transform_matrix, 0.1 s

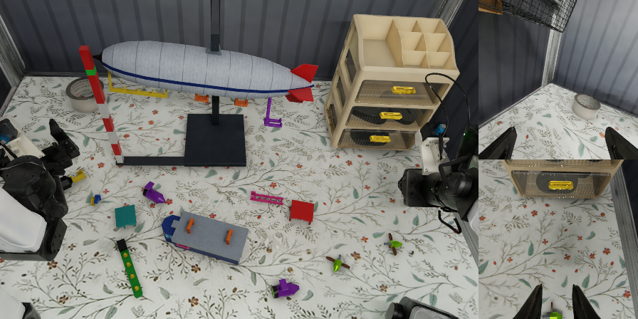R 273 -382 129, 63 -4 -77, -4 -100 2, 27. L 376 368 152, 90 44 3, 42 -89 19, 88. Camera -122 2 696, 63 -6 -78, -4 -100 5
right matrix: 0.774 -0.036 0.633 0.273 -0.013 -0.999 -0.042 -0.382 0.634 0.024 -0.773 0.129; gripper: 0.027
left matrix: -0.112 0.424 0.899 0.376 0.160 -0.885 0.437 0.368 0.981 0.193 0.032 0.152; gripper: 0.088

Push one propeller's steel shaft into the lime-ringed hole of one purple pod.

right matrix: 0.890 -0.035 0.455 0.222 -0.028 -0.999 -0.022 -0.373 0.455 0.007 -0.890 0.092
left matrix: -0.113 0.423 0.899 0.376 0.160 -0.885 0.437 0.368 0.981 0.193 0.032 0.153
